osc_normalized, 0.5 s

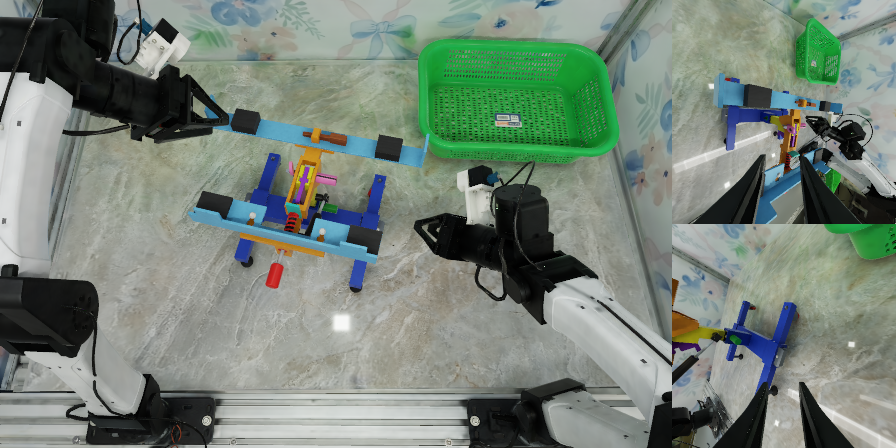R 300 -146 120, 51 61 -61, 14 -76 -64, 32. L 375 177 314, 19 -67 -71, -9 -74 67, 37. Camera -2 0 844, 39 1 -92, 0 -100 -1

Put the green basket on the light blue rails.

[-0.035, -0.277, 0.019, -0.261, -0.187, 0.293, 0.15, -0.097, 0.232, -0.276, -0.294, 0.286, 0.177, 0.19]
